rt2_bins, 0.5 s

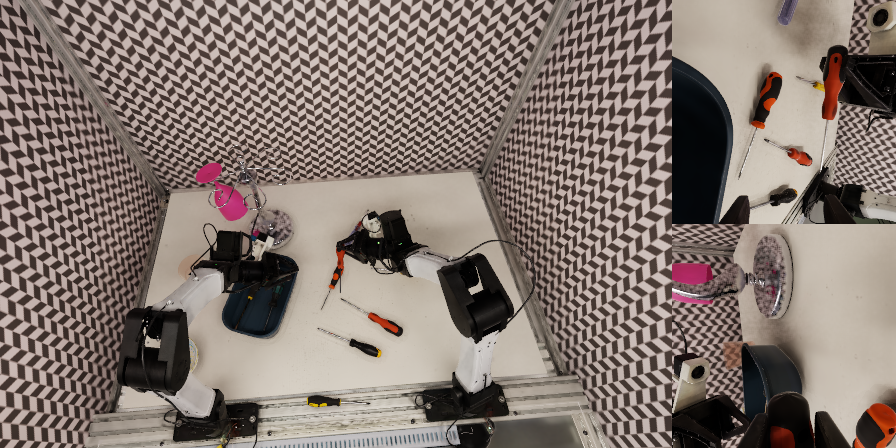R 412 -38 99, 34 84 -43, -8 -43 -90, 25. L 334 112 119, 16 -84 -52, 4 -52 85, 43. Camera -93 -8 993, 55 -1 -84, -7 -100 -3

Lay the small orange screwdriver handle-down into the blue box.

0 129 127 129 128 127 127 255 134 99 127 94 129 123 135
